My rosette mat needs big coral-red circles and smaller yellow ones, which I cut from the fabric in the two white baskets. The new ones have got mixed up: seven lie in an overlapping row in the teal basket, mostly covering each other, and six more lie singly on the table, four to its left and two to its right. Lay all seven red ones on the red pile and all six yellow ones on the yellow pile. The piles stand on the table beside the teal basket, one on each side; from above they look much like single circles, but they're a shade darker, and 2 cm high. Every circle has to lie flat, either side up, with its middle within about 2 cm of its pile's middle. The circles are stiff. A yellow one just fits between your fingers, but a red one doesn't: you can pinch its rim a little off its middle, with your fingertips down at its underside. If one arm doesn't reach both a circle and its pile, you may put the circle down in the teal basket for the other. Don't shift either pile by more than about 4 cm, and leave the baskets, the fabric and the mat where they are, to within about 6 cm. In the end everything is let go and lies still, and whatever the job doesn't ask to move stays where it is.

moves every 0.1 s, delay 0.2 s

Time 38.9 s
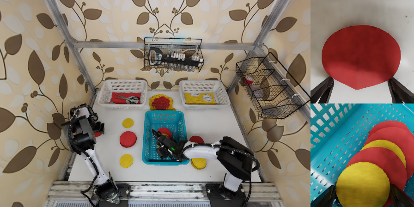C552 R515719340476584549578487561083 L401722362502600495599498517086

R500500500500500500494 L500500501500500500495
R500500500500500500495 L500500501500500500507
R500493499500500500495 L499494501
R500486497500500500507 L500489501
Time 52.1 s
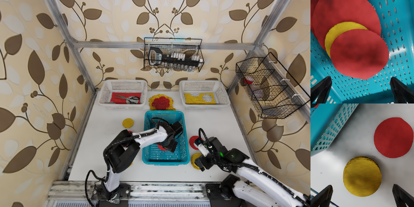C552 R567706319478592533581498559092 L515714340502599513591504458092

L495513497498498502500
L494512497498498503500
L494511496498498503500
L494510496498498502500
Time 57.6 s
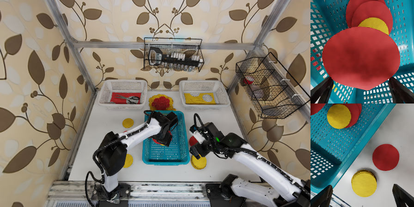C552 R557688329476591533580499560093 L505696341498600510593506463087

R482499510499503498500 L453468495496502497500
R481499511500503499500 L453475494496503498500
R479498513501503499500 L453480493495503498500
R479500513501503499500 L453486492495504498500
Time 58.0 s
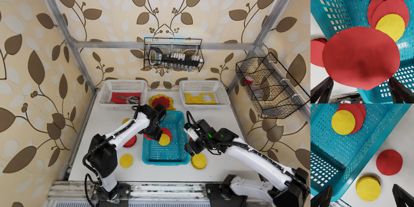C552 R552688331477592531580499560093 L493689343498600507593504464087

R479502514501504499500 L454490493495504497500
R479503514501504499500 L455492493496504497500
R480505514501504500500 L459498494497504496500
R479505514501503500500 L462503495498504496500
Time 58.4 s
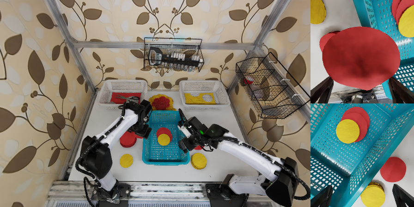C552 R543687335478592531581499559093 L475688345496600501593504464087

R480506514501503500500 L465506497498504496500
R478508516502503499500 L471512500500504496500
R476510516502503499500 L476518502501504496500
R480510515501503499500 L484517502502504496500
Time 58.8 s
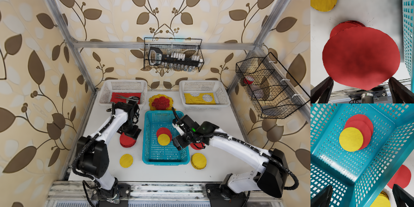C552 R536689339479592531582499557093 L461694345496600494593502464087

R479513516 L490517504503503496500
R478516518501503500500 L494519506504502496500
R475520519 L497520505503502496500
R474524519 L499518504503501497500
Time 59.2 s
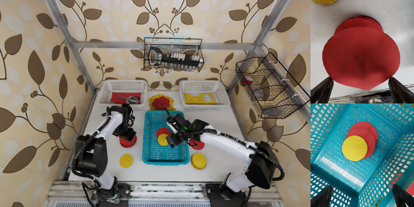C552 R530692342479593532583499556093 L455701344496600492593501462087

R477527518 L502512506503501497500
R480527517 L502507505504500497500
R487520512 L502501504503500497500
R489518511 L502499502502499497500
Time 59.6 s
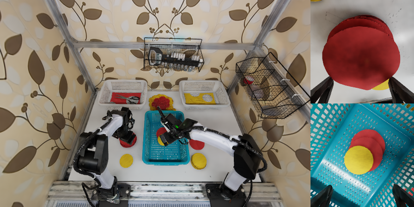C552 R521700348480593531583499556093 L453710345497600493592500461087

R491516510503501500500 L502497502502499497500
R492518509 L502497500501499497500
R494518508 L501497499
R496515506 L501496499
